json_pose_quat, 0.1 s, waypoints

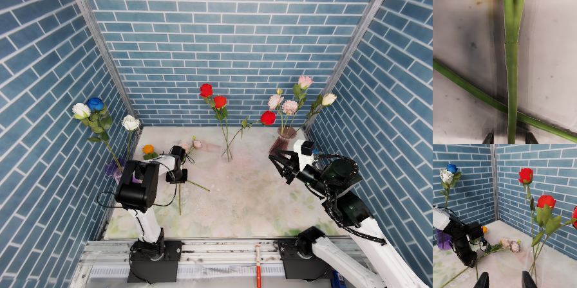R 215 -137 398, 67 74 0, 74 -67 0, 28. L 328 255 15, 15 0 -99, 3 -100 0, 26. Camera -145 73 876, 65 -2 -76, -1 -100 1
{"right": {"position": [0.215, -0.137, 0.398], "rotation": [0.285, -0.647, -0.285, -0.647], "gripper": 0.028}, "left": {"position": [0.328, 0.255, 0.015], "rotation": [0.001, -0.997, -0.017, -0.073], "gripper": 0.026}}

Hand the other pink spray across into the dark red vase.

{"right": {"position": [0.214, -0.137, 0.399], "rotation": [0.284, -0.645, -0.283, -0.650]}, "left": {"position": [0.331, 0.255, 0.015], "rotation": [0.000, -0.997, -0.012, -0.080]}}
